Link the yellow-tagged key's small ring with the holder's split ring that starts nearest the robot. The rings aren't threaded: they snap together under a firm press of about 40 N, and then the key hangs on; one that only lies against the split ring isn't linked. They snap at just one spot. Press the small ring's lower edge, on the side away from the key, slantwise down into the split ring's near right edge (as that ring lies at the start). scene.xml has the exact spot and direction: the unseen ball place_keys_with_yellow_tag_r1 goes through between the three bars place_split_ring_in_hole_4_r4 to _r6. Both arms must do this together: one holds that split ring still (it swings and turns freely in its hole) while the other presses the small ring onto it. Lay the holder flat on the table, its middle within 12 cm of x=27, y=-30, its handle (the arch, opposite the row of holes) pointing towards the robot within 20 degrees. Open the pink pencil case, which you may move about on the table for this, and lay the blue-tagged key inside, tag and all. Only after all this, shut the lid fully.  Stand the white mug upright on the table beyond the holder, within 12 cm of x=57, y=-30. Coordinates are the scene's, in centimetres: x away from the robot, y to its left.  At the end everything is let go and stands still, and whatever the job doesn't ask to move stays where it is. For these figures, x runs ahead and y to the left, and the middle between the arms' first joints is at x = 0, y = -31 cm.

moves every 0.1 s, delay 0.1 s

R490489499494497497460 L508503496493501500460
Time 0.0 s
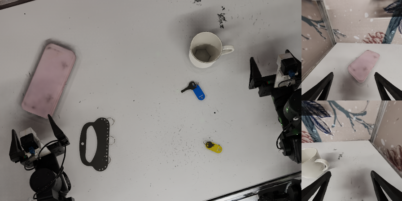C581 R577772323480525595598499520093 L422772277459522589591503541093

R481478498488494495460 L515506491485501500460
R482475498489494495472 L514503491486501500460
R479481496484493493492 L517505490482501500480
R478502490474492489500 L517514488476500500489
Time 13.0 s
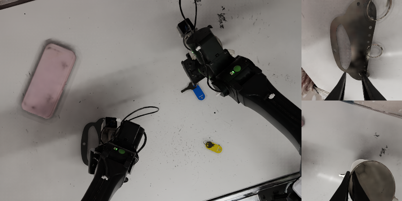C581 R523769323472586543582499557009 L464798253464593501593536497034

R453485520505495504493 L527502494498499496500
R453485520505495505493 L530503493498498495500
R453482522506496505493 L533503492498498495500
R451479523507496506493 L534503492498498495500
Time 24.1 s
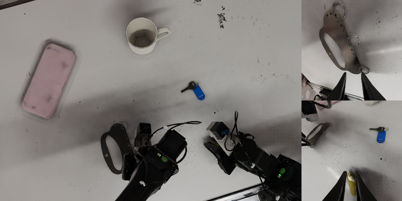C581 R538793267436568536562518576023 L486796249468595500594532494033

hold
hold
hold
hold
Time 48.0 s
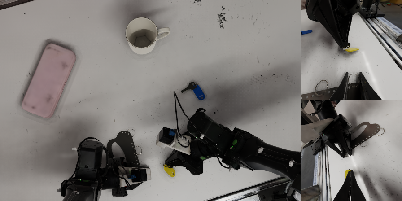C581 R509790252428562469507550586002 L497799244584554509511500401025

R493505491500494502499 L497506496497499503490
R493501495500496502499 L497506496497499503490
R491499496501497503499 L497506496497499503490
R490498497501497503499 L498506496497499503490
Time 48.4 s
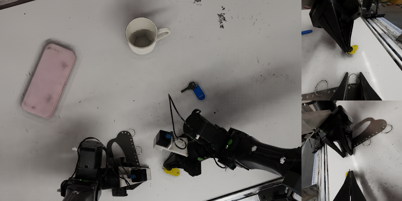C581 R508793250429563467505551586002 L497799244584554509511500401025

R490500496500498503499 L498506496497499503490
R490502497 L498506495497499503490
R492502498 L497506496497499503490
R493500499 L497506496497499503490
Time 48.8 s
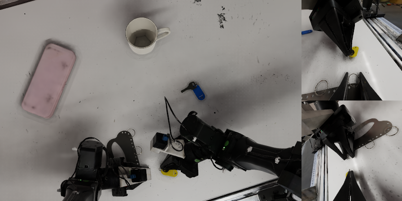C581 R506794248429562465502551586002 L497799244584554509511500401025

R495498501 L497506496497499503490
R496497502 L498506496497499503490
R496498502 L498506496497499503490
R497498501 L497506496497499503490
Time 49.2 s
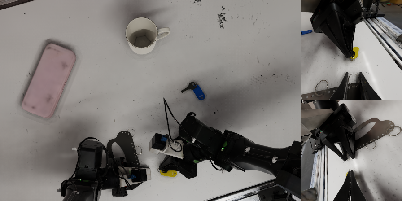C581 R505794248429561465502551586002 L497799244584554509511500401025

R497499501 L497506496497499503490
L497506496497499503490
L498506496497500503490
L498506496497499503490
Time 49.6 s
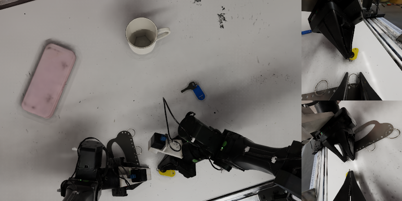C581 R504794249428561466501551586002 L497799244584554509511500401025

L498506495496499503490
R498501498 L497506496496499503490
R496502497 L497506496497499503490
R496502498 L497506496497499503490
R495503498 L498506495497500503490
R494503499 L498506496497500503490
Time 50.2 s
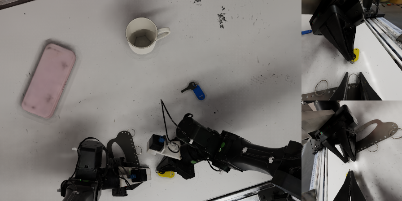C581 R503794247429560464501551586002 L497799244584554509511500401025

R495503499 L498506496496499503490
R497502501 L497506496496499503490
R498500503 L497506496496499503490
R499500503 L497506496497499503490
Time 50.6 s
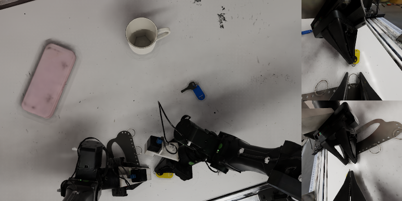C581 R502795247429560464501552586002 L497799244584554509511500401025

R500500503 L498506495497500503490
R500501502 L498506495496500503490
R500501502 L498506495496499503490
L497506496496499503490
L497506496496499503490
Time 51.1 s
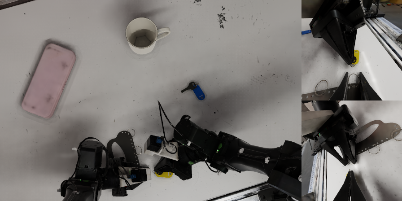C581 R502795247428560465501551586002 L497799244584554509511500401025

L497506496497499503490
L498506495496500503490
R498502499 L498506495496500503490
R495503497 L498506495496499503490
R495503497 L498506496496499503490
R494502496 L497506496496499503490
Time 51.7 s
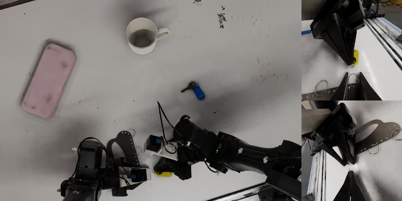C581 R501796247429561465502551586002 L497799244584554509511500401025

R493502497 L497506496497499503490
R493502497 L497506496497499503490
R493503497 L498506495497500503490
R496503498 L498506495497500503490
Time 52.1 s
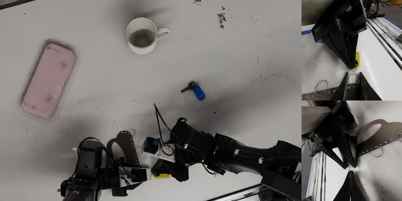C581 R500796246428560465501551586002 L497799244584554509511500401025

R498503499 L498506495496499503490
R498502498 L497506496496499503490
R498502498 L497506496496499503490
R498502498 L497506496497499503490
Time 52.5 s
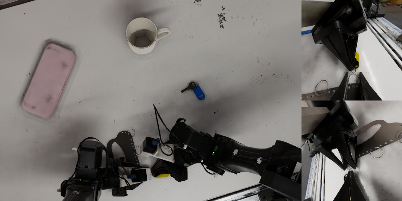C581 R499797246428560466502551586002 L497799244584554509511500401025

R498502498 L498506495496499503490
R499502498 L498506495496499503490
R499502498 L498506496497499503490
R499505494500498499500 L498504499498499502490
R500508490500497498500 L499503502500500502490
R501511486499496497500 L500501504502500501490
R501514483499495496500 L501500507503500501490
R502514483499495495500 L501500507
R503516480499495495500 L502499509504500501490
R504518478499494494500 L502497511505500501490
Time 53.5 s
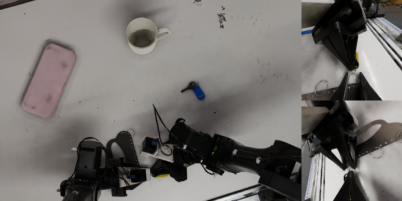C581 R499797246428560465501551586002 L496799244584554509511500401025

R504520476498494493500 L503497512506500500490
R505521474498493493500 L503496514507500500490
R506523472498493492500 L504494515508500500490
R506525469498492492500 L504493517509500500490
R507525469498492491500 L504493517509500500490
R507525469498492491500 L504493517509500500490
R507525469498492491500 L504493517509500500490
R507525469498492491500 L504493517509500500490
R507525469498492491500 L504493517509500500490
R507525469498492491500 L504493517509500500490
R507525469498492491500 L505493517509500500490
R507525469498492491500 L505493517509500500490
R507525469498492491500 L504493517509500500490
R508527467498491491500 L504493517509500500490
R508527467498491491500 L505493517509500500490
R508527467498491491500 L505493517509500500490
R508527467498491491500 L505493517509500500490
R508527467498492491500 L505493517509500500490
R508527467498492491500 L505493518509500500490
R508527467498492490500 L505493517509500500490
R508527467498492490500 L505493517509500500490
R508527467498492491500 L505493517509500500490
R508527467498492490500 L504493517509500500490
R509527468498492490500 L503493517509500500490
R505525473500493492500 L503495513507501500490
R502524479502495493500 L504497509505501500490
R503524479502496493500 L504497509505501500490
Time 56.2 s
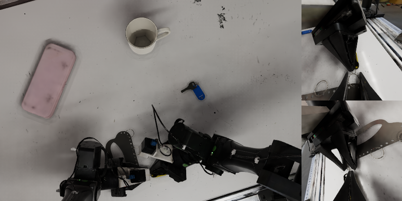C581 R498797246428560465501551586002 L496799244584554509511500401025

R501523483503497493500 L505498506503501500490
R499522486504498494500 L505499504
R498521488505499494500 L505499502501502500490
R497521490506499495500 L505500501
R495523489507499495500 L506499501
R493524488507499495500 L507499502
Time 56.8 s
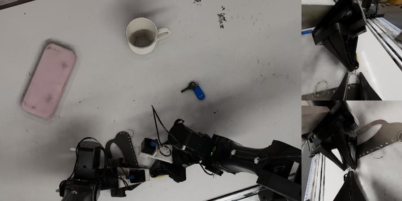C581 R498797245428560465500551586002 L496799244584554509511500401025

R491526487508499495500 L507499502
R490527487509499495500 L508499502
R491526487509499494500 L507499502
R494526489508500494500 L507500502
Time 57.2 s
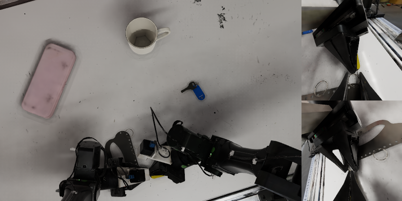C581 R497797245428559465499550587002 L496799244584553509511500401025

R500500500500500500500 L500500500500500500490
hold
R503498500 L500499500
R504498500
R505497500
R505498500
R508500500500500498500
R512503501499501496500
R512503500500501496500
R514505498499500495500
R516507498498500493500
R518508498498501493500
R521510498498501491500
R523511498497501490500
R525513498497501489500
R525513498497501489500
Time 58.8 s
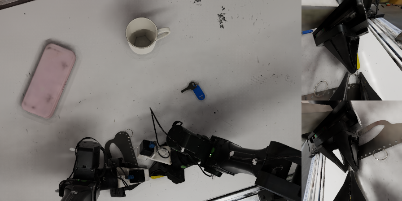C581 R497797245428559465499550586001 L496799244584553509511500401025

R525513498497501490500
R524512498497501490500
R524512498497501490500
R524513498497501490500
R524513498497501490500
R523513498497501491500
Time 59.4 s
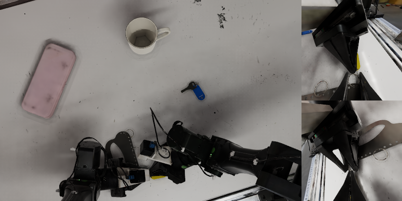C581 R498797244428560465499551586001 L496798244584553509510500401025

R521513499498501491500
R521513499498501491500
R521513499498501491500
R517510499498501492500
R515507499499501494500
R512506499499501495500
R510504500499501496500
R508502500500501496500
R506501500500501497500
R504499500500500498500
R504499500
R504499500
R504499500 L499500501500499500514
R504499500 L499500501500499500508
R504499500 L499500501500500500507
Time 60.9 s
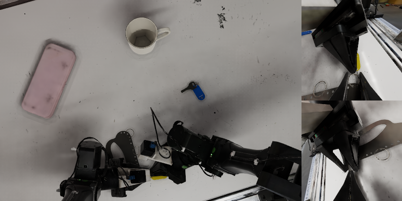C581 R498797244428560464499550586001 L496798243584553508510500400030

R503499499 L498501502
R502499499 L498501502
L499501503
L499501503
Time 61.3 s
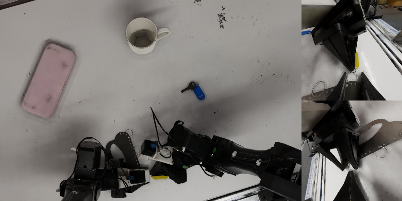C581 R499797245429561465501550586001 L496798243585553508509499400033

L499501503
L499501503
L499501503
L499501502
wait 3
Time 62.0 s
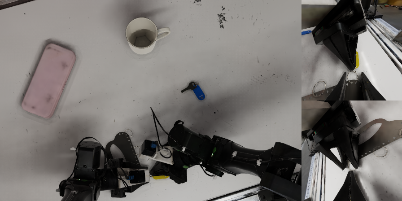C581 R499797245429561465501550587001 L496798244584553508510500400033

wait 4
L493489500
L486478500
L476469503
L473462503500501499500
L479461501501502496500
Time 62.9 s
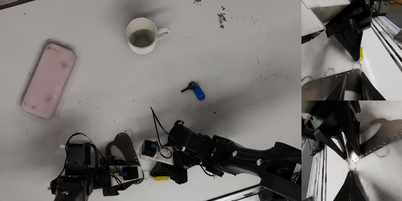C581 R499797244430561463500551586001 L489795246581558511514498401033

R498500501 L482466503498498499540
R498500502 L483472506495493502540
R507498512502498501500 L481475515493487505540
R516497523502495501500 L478477523493484507521
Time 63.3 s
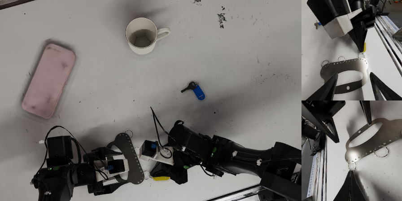C581 R500797244430561463499551586001 L478789250575565513523494403080

R522497532501492501500 L477478526492482508512
R524497533501489501500 L476479528492480508500
R521498529500486501500 L476480529492479509500
R521501526499484500500 L475480530492479509500
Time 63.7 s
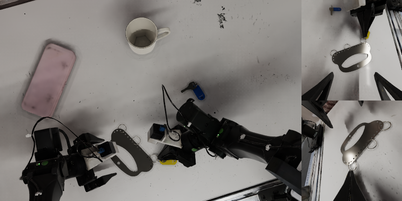C581 R506795259430561463496548588001 L468787257561577519542489410092

R520506525497484498500 L475480531492479509500
R520509523496484497500 L474481531492479509500
R517509522495484497500 L475485529491478509500
R514508522494484497500 L475487528491478509500
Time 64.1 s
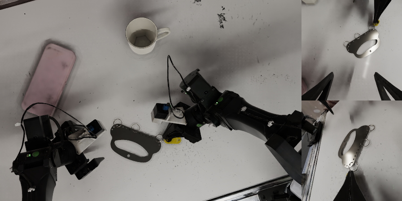C581 R508794273434562458485545588001 L458784266544587522562488422092

R510507522493484497500 L475487529491478509500
R508507521492485496500 L475486530492478509500
R506506514492486496500 L475486530492478509500
R506506508491488496500 L475485529492478510500
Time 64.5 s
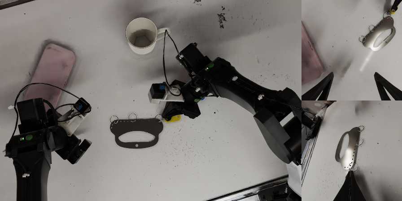C581 R507795285438563453475542588001 L449783273528594519576490436092

R505506503490490495500 L475486529492478510500
R504507504490492495500 L475487529492478510500
R506507498490494495500 L476492530494481508500
R509507492490497494500 L477495530495484506500
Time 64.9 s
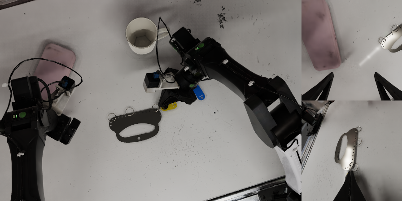C581 R505794292443563448467541585001 L438781282510599513589497454092

R511507486490498494500 L483497525498488503500
R509508487490499494500 L487499523500493500500
R508508489491499495500 L492499521502496498500
R507508490492500495500 L496498523504498496500
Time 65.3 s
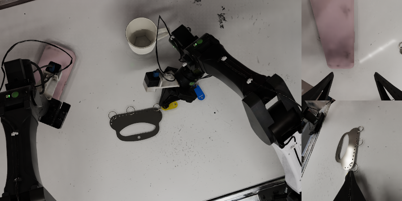C581 R506794292445563445465543583001 L429783289501600506593502464092

R506508491493500496500 L499497523505499496500
R504504494495500497500 L501496521505500495500
R503502496496500498500 L503495519505501495500
R501500498 L504495518505501495500
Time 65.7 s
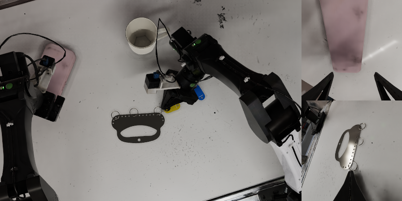C581 R507797289448561441467549580001 L425785293500600505594502467092

L505495517505502495500
L506494517506502495500
R499499501 L506494518506502495500
R499499501 L507494516506502495500
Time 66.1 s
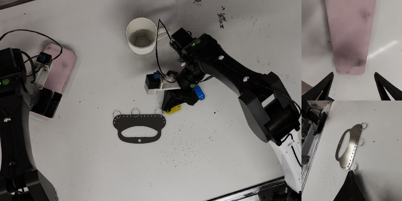C581 R508797289448561440467550580001 L423786295500600505594501467092

L509493515506502495500
L510492512506502495500
L511491512506502495500
L511491512506502495500
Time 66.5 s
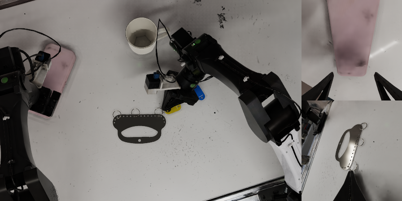C581 R508796289448561440467550580001 L422787296500600505594501467092

L511491512506502495500
L510492511506502496500
L509494509505502497500
L507495507504501498500
L504496505503501499500
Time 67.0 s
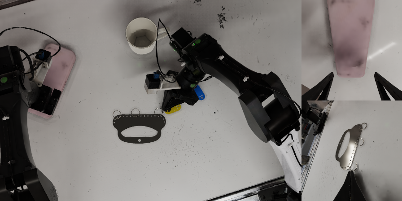C581 R508796289448561440467550580001 L424786297503600508594499467092

L502496504
L501496502
L501496502
L501497501
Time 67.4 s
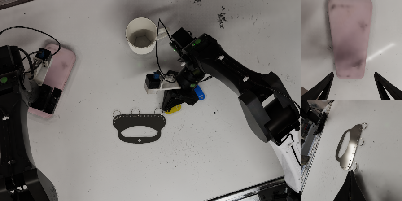C581 R508796289448561440467550580001 L424786298505599509594499466092

L500497501
L500497500
L499497500
L499497500
L499497500
L499497500
L499497500
L499497500
L499497500
L499497500
L499498500
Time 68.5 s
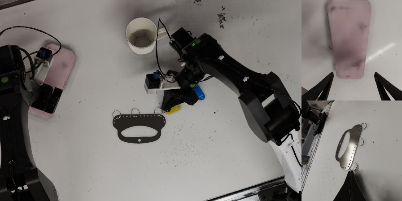C581 R507796289448561440467550580001 L425785298505599510594499466092

hold
hold
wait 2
R496500505500498500500 L497508503
R493500509500496500500 L496515507
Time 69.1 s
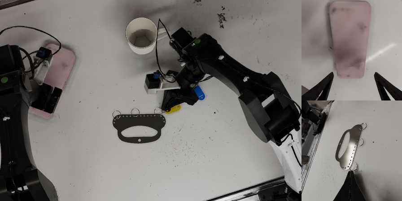C581 R507796289447561441467550580001 L425785299504599510594500466092

R494501508500495500500 L495517508
R498506503497494497500 L496524506
R502507498495494495500 L497530503497500499500
R501507499495494495500 L498535500496500499500
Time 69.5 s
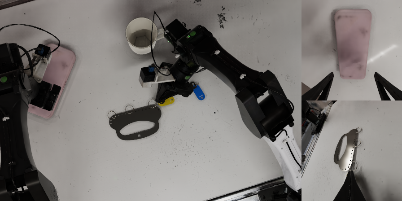C581 R503795295447561441462545581001 L424784301503599514594502466092

R504506494495495495500 L499534498495500499500
R505506493495495494500 L499535496494500498500
R505506494495495494500 L500537494494499498500
R503507497496495494500 L500539493493499498500
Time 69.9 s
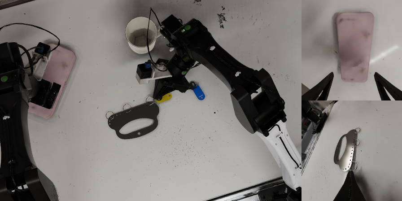C581 R501795297449560439458545579001 L423785303502599516594503465092

R503508497496494494500 L501540492493499498500
R505508494496495493500 L501538492493499498500
R508509492496496493500 L501535492494499498500
R511508489496497492500 L500532492494499498500
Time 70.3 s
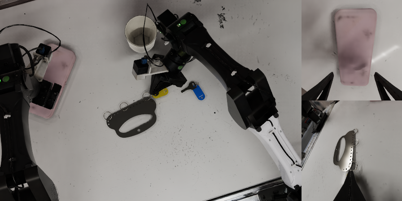C581 R499794300450560437455544578001 L423788303502599515594503465092

R510508490496497492500 L500531492494499498500
R509509491497498493500 L500529492494499498500
R508509492497498493500 L501529492493499498500
R508509493497498494500 L502526492494499498500
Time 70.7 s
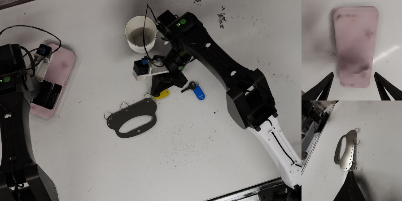C581 R500795299452560436456546577001 L423790302502599514594503465092

R506507494498498495500 L501517494496500498500
R504505495499499497500 L500506497
R501501497 L500498501
L500497502
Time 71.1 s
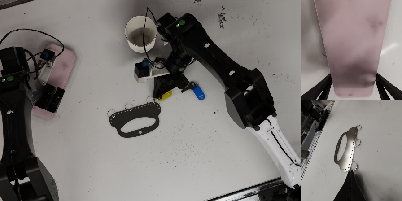C581 R502797297455560434457550575001 L424796300504599509594500465092

L500497501
L500497502
L500497502
L500497501
